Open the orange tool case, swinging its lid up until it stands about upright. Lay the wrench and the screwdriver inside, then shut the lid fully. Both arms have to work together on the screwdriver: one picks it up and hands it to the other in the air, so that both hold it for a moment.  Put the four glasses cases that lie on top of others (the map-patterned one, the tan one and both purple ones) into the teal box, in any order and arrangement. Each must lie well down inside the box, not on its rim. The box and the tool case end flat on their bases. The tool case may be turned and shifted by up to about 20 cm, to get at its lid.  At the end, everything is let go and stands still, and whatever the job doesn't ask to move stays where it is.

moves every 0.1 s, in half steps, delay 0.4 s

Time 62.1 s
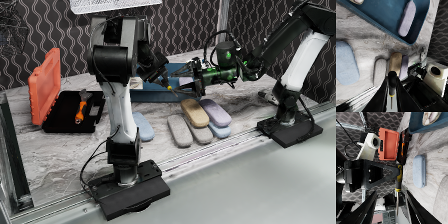C533 R506618480402521503521597511073 L495623489546583533576445534017

R537558498517498449500 L420540486484514540490
R540554498517498449500 L419540487484514540490
R544554500519498448500 L413536489485514541490
R538546499517498455500 L418530493487512537490
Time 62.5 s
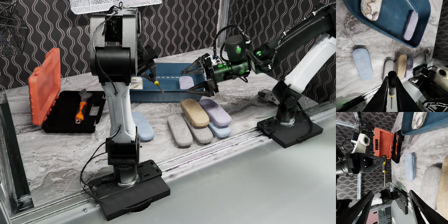C533 R514620479407537503537591516074 L483621488534588532584456532017

R540544501517498455500 L414532494486512540490
R545552501519498451500 L410534492486514543490
R538548502517500457500 L427528493487512534490
R541546502518500456500 L420528494487512537490
